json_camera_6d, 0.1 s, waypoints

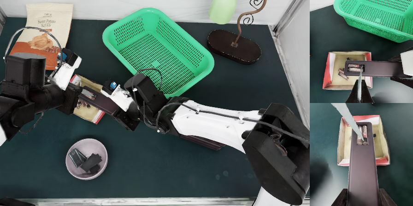R -111 22 719, -65 1 76, 49 -76 43, 46. L -213 -37 642, 31 -21 93, 88 42 -20, 4. Camera 728, 5 -47 -88
{"right": {"position": [-0.111, 0.022, 0.719], "rotation": [-0.577, -0.652, -0.493, 0.490, -0.758, 0.430], "gripper": 0.046}, "left": {"position": [-0.213, -0.037, 0.642], "rotation": [0.351, -0.882, -0.316, 0.883, 0.424, -0.203], "gripper": 0.004}}

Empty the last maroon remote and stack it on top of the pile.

{"right": {"position": [-0.112, 0.021, 0.717], "rotation": [-0.567, -0.654, -0.501, 0.494, -0.756, 0.429], "gripper": 0.001}, "left": {"position": [-0.206, -0.032, 0.641], "rotation": [0.357, -0.878, -0.320, 0.878, 0.432, -0.205], "gripper": 0.000}}
